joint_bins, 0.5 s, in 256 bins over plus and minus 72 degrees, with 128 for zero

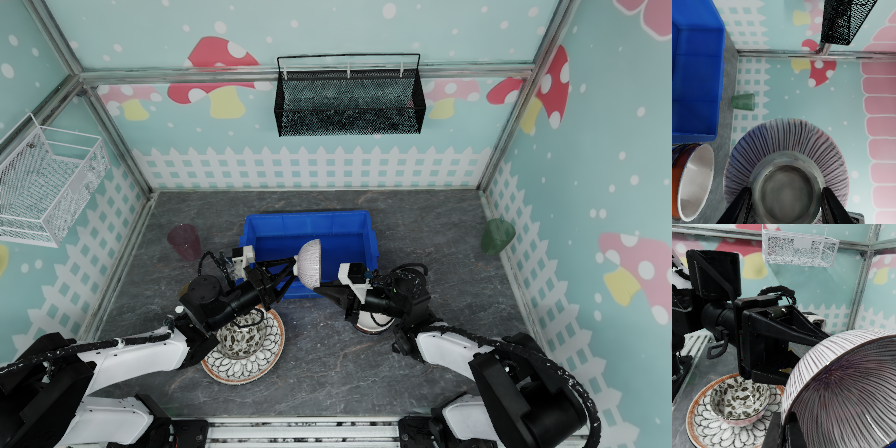R joints 26 77 23 57 -51 -2, 240 -40 226, 22 98 1, 97 -22 7, 3. L joints -38 77 25 53 16 -90, 286 26 229, 60 -80 1, 0 1 100, 40. Camera -127 -69 884, 64 0 -77, -1 -100 0

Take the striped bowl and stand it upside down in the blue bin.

127 129 129 129 127 128 77 128 128 128 128 128 128 0
